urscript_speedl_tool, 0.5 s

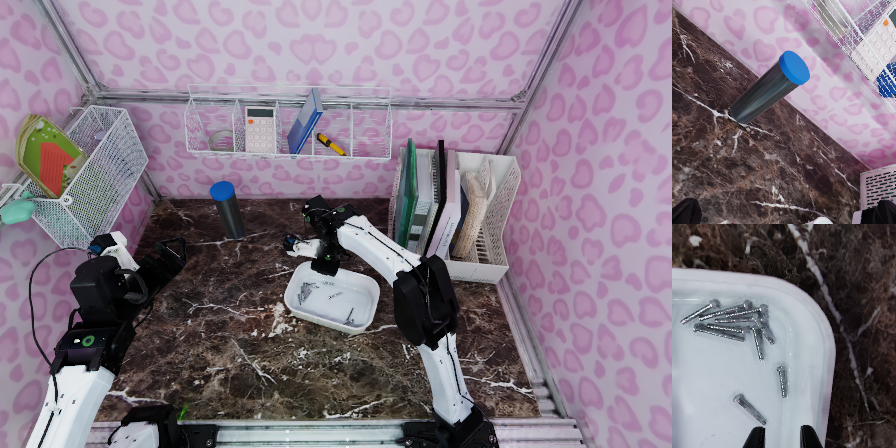R -27 775 491, -18 97 14, 25 -9 96, 18. L -349 594 408, 8 34 94, 72 -67 18, 92. Camera 876, 1 77 64, 100 -1 0

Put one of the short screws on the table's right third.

speedl(in_tool([0.015, 0.006, 0.013, 0.05, 0.02, -0.17]), a=5) # right
rq_move(202) # right
speedl(in_tool([0.000, 0.000, 0.000, 0.00, 0.00, 0.00]), a=5) # left
rq_move(0) # left
